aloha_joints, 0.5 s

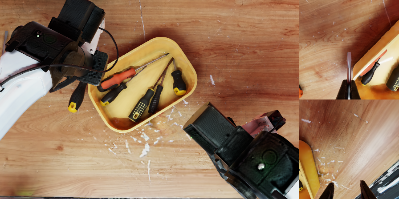R joints 50 78 60 -66 6 106, 176 -138 120, 17 0 -99, -84 -52 -14, 40. L joints -26 105 83 -57 -2 -8, 346 141 97, 18 -5 -98, -31 -95 -1, 5. Camera 159 4 757, 17 0 -99, 1 -100 0
[-0.457, 1.826, 1.440, -0.989, -0.028, -0.145, 0.05, 0.873, 1.353, 1.054, -1.157, 0.108, 1.856, 0.43]

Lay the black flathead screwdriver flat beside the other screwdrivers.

[-0.271, 1.778, 1.339, -0.916, -0.020, -0.088, 0.00, 0.873, 1.353, 1.054, -1.157, 0.108, 1.856, 0.43]
